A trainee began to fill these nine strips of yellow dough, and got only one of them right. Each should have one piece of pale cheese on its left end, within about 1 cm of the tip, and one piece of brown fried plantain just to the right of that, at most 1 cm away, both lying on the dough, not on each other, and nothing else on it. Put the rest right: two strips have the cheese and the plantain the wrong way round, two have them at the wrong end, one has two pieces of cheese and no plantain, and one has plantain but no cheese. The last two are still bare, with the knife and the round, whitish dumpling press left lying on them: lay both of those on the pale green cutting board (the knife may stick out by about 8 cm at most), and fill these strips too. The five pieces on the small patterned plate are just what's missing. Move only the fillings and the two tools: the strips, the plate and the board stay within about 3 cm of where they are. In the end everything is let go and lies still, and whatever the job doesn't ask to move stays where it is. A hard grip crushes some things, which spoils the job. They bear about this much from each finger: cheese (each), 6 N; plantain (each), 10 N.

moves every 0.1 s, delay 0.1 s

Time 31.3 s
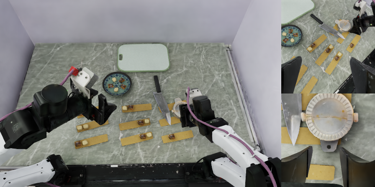C559 R559727357483575564597503523049 L478651338566532568574486435088

R502497506504500499500
R502497505503500499500
R502497505503500499500
R502497505503500499500
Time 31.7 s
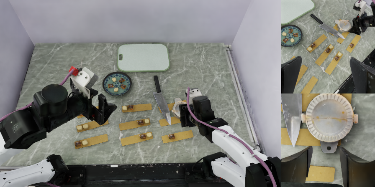C559 R559727358482574565597503523049 L478651338566532568574486435088

R502497504
R502498503
R502499502
hold
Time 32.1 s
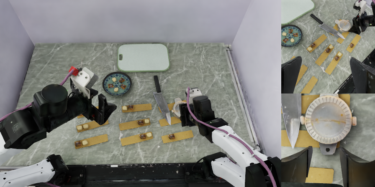C559 R560727359483573566597502523049 L478651338566532568574486435088

hold
hold
hold
R500506498
R500511497
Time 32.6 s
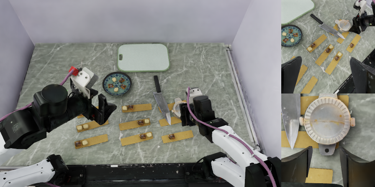C559 R560727359483572567597501523049 L478651338566532568574486435088

R500514497
R500512498
R498509501
R498507502
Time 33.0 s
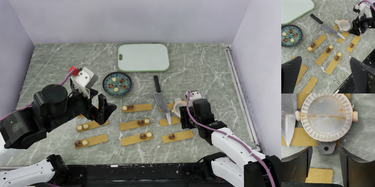C559 R560731357483573566597501523049 L478651338566532568574486435088

R498507503
R498508502
R498507502
R498504502
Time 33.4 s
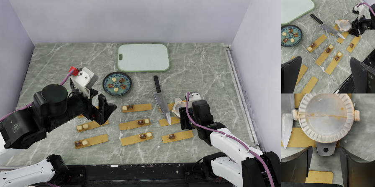C559 R560733357483573566597501523049 L478651338566532568574486435088

R498501502
R498499502
hold
hold
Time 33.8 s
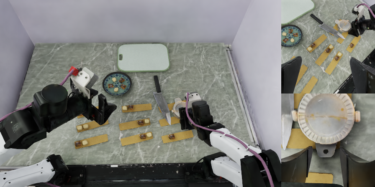C559 R560734358483572567597501523049 L478651338566532568574486435088

hold
hold
hold
hold
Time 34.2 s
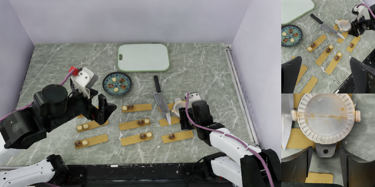C559 R560734358483573567597501523049 L478651338566532568574486435088

hold
R499500500500501500470
R499500500500501500470
R500499501500501500479
R500499500500501500490
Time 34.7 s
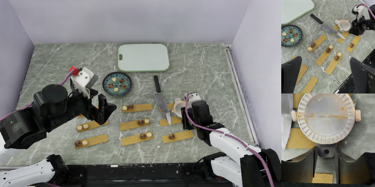C559 R560734358484573567597501523030 L478651338566532568574486435088

R500499500500501500490
R500499500500501500490
R500493500
R500486501
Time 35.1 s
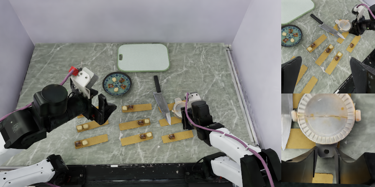C559 R560734358484573567598501522030 L478651338566532568574486435088

R499473500
R499461501
R496451511500498501490
R495450517498496500490
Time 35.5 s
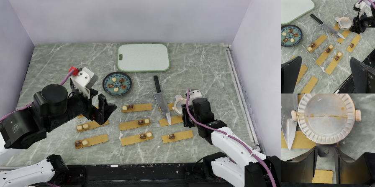C559 R560726359484571569598501522030 L478651338566532568574486435088

R493467526496494499490
R491483531495493499490
R491497530495492498490
R489499534497491499490
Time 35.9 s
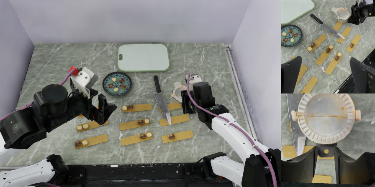C559 R557717370483573566597501524030 L478651338566532568574486435088

R486493541501491500490
R486489545504491501490
R485488549505491502490
R485488550505491502490
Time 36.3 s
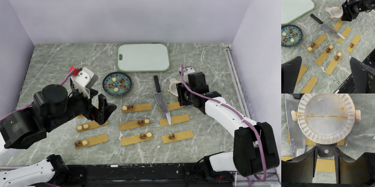C559 R555718379481576562596501528030 L478651338566532568574486435088

R486488549505491502490
R485489549505491502490
R485489548504491502490
R486489547504491502490
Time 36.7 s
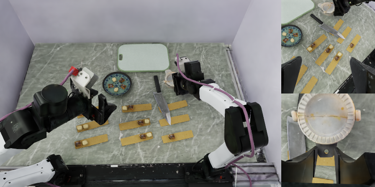C559 R551718393478575562594501533030 L478651338566532568574486435088

R486490548504491502490
R487492546503491501490
R488493543502491501490
R488494542501491501490
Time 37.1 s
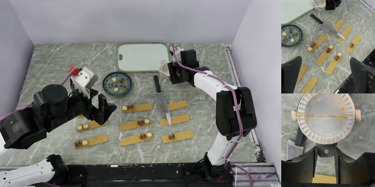C559 R547717408474573563593501538030 L478651338566532568574486435088

R489495540500491501490
R490496538500492501490
R490498538499491501490
R490499537498491500490
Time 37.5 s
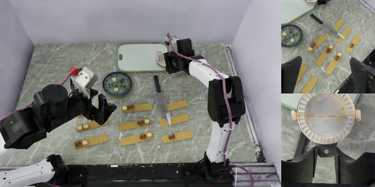C559 R543716422470572563591501542030 L478651338566532568574486435088

R491499533498491500490
R491501532498491500490
R492502529498492500490
R493502524498492501490
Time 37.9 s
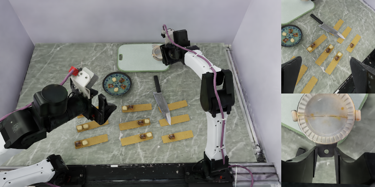C559 R539717437467572561588500547030 L478651338566532568574486435088

R495505520498493501490
R497507514497493501490
R497505514498494500490
R498505512498494500490
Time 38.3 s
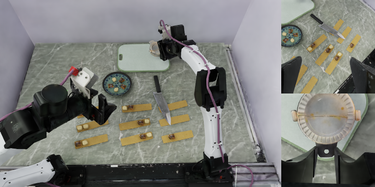C559 R537719444465572560587501550030 L478651338566532568574486435088

R499503506498495501490
R500504501498495501490
R501504498499495501490
R502505499500496501490
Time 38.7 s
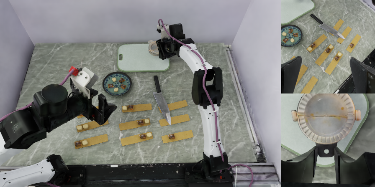C559 R536721446465573559586501551030 L478651338566532568574486435088

R502508499500496501490
R502510499500496501490
R502510499500496501490
R501507500500496501490
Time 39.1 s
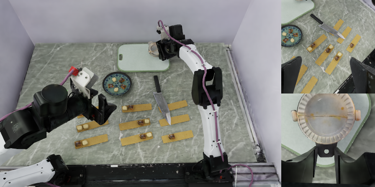C559 R536723446465574558586501551030 L478651338566532568574486435088

R501504501501496502490
R502504501500496502490
R501504501500496502490
R502504500500497501490
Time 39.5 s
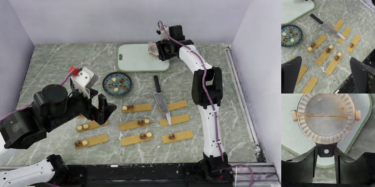C559 R536723446465574558586501551030 L478651338566532568574486435088

R502503501500497501490
R501502501500497501490
R501501500
hold
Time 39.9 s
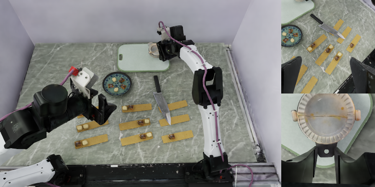C559 R537724446463573557585502553030 L478651338566532568574486435088

R499498500
R498498500
R499498500
R499498500
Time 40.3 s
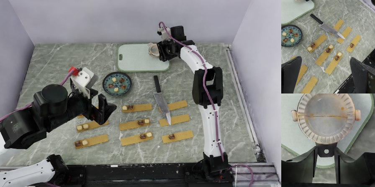C559 R537724446462573556584502554030 L478651338566532568574486435088

R499498500
R499498500
R499498500
R499505501
R500511501
R501515501
R501517500
R500518499
R500516500
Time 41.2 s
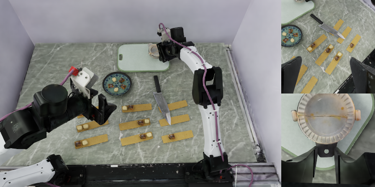C559 R537726446462573557584502554030 L478651338566532568574486435088

R501517499
R501518499
R501518499
R501517499
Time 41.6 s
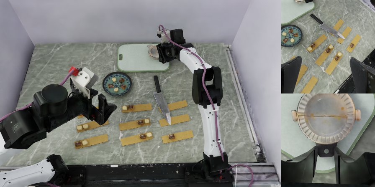C559 R537729446462573557584502554030 L478651338566532568574486435088

R501514499
R501511498
R501509498
R501508498
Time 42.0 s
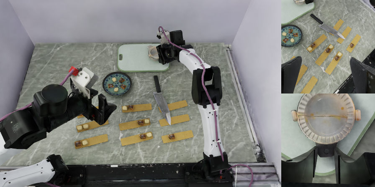C559 R536731447462572557584502554030 L478651338566532568574486435088

R501508498
R501507498
R501507498
R501507498
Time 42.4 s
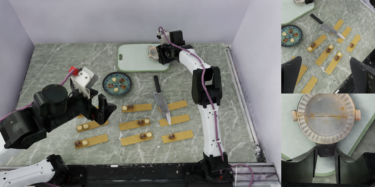C559 R537731446462573557584502554030 L478651338566532568574486435088

R501504499
hold
hold
hold
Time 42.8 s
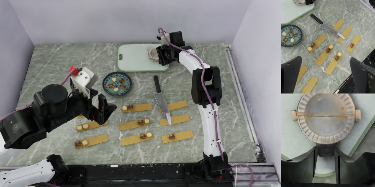C559 R537733446462573557584502554030 L478651338566532568574486435088

R501500500500501500518
R501500500500501500518
R501500500500501500515
hold
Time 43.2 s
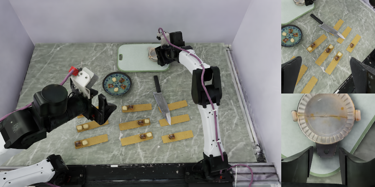C559 R537733446462573557584502554047 L478651338566532568574486435088

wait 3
R501493500
R501486500
R501474500
R501461500
R500444496502502500500
R499432493504504501500
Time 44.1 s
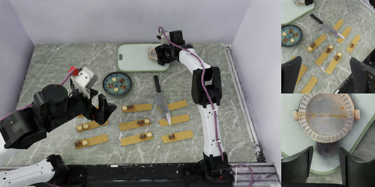C559 R537730446462574556584502554047 L478651338566532568574486435088

R498439480505507502493
R496442472508509503493
R494452464510510503495
R488459467513511504500
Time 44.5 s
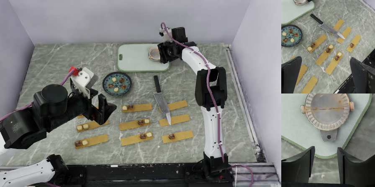C559 R539721439466574558588502548041 L478651338566532568574486435088

R485465469515512505500
R487468469516513505500
R491468482515511505500
R492466483517512505500
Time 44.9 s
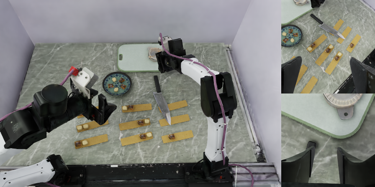C559 R535720424471571564591501541041 L478651338566532568574486435088

R492467482518513506500
R493473476515512505500
R490477474515512506500
R490481477517513507500
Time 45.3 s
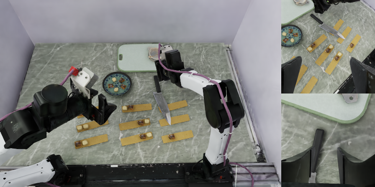C559 R533720413477565572595499532041 L478651338566532568574486435088

R494488476516514506500
R495485487514512505500
R495485497514511506500
R497485503514511506500
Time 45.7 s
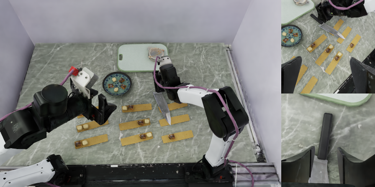C559 R531724403482560578597498525041 L478651338566532568574486435088

R499491500512510506500
R497493499511508505500
R496490501510506505500
R497491504508505504500
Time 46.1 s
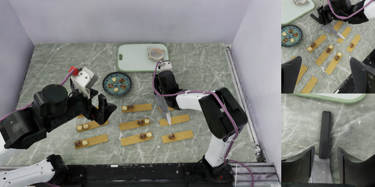C559 R531726401486554583598499518041 L478651338566532568574486435088

R498494505506504503500
R498497505505503502500
R498503503503502501500
R498507502
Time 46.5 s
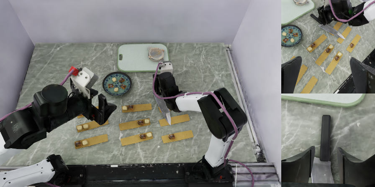C559 R531725402487550586599500515041 L478651338566532568574486435088

R498505502
R497501502
R497498502502502501500
R497496502502502501500
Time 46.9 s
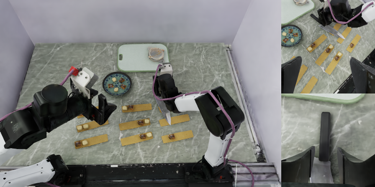C559 R531728402487550585599500515041 L478651338566532568574486435088

R498497501
R498497501
R498497501
R499498501
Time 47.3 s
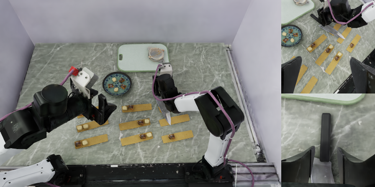C559 R531727402488549586599500514041 L478651338566532568574486435088

hold
hold
hold
R498505501
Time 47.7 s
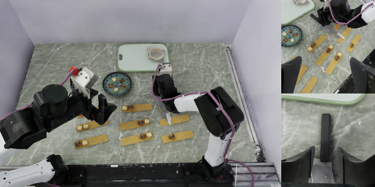C559 R531727402488549586599500513041 L478651338566532568574486435088

R497510501
R497513500
R497511500
R498508500
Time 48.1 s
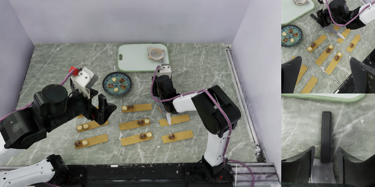C559 R530731403489550586599500513041 L478651338566532568574486435088

R499507500
R500509499
R501511498
R501509497
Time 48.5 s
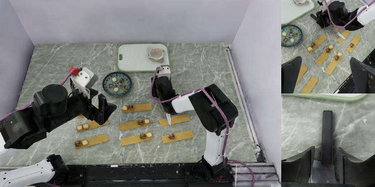C559 R530732403488549587599500513041 L478651338566532568574486435088

R501505498
R500502498
hold
R500501498
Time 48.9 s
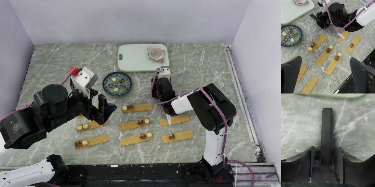C559 R530734403488549587599500513041 L478651338566532568574486435088

R501502498
R501502498
R501501499
hold
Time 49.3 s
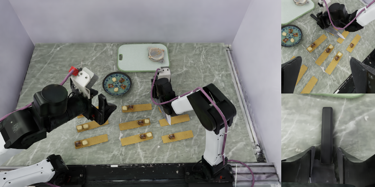C559 R530734402488549587599500513041 L478651338566532568574486435088

hold
hold
R500500500500499500469
R500500500500499500469
R500500500500499500478
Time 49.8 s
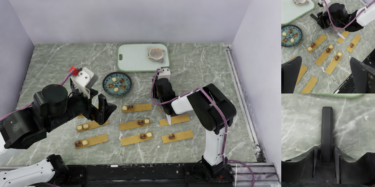C559 R530734402488549587599500513021 L478651338566532568574486435088

R500500500500499500490
R499500500500499500490
R499500500500499500490
R499493499
R499487500
R499474500
R499461500
R495447507501494501490
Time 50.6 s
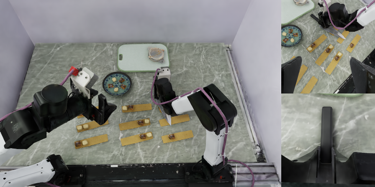C559 R530733401488551585599500514021 L478651338566532568574486435088

R489434517503489502490
R479441532504483502490
R476454540504480501490
R478471534502481500490
